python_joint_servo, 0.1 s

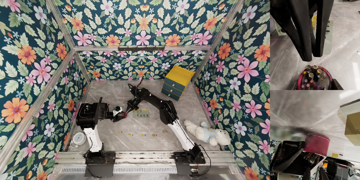R joints 40 150 135 -65 -46 81, 332 132 62, -38 63 -68, -67 -69 -27, 12. L joints 3 113 41 6 69 65, 317 167 28, 19 -92 -35, -98 -21 2, 45. Camera -113 62 906, 63 0 -78, 0 -100 -1
right.servo_j([0.703, 2.617, 2.350, -1.136, -0.804, 1.420])
right.gripper.move(0.012)
left.servo_j([0.048, 1.979, 0.712, 0.102, 1.199, 1.127])
left.gripper.move(0.045)

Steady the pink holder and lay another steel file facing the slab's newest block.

right.servo_j([0.708, 2.606, 2.319, -1.116, -0.804, 1.416])
right.gripper.move(0.011)
left.gripper.move(0.038)
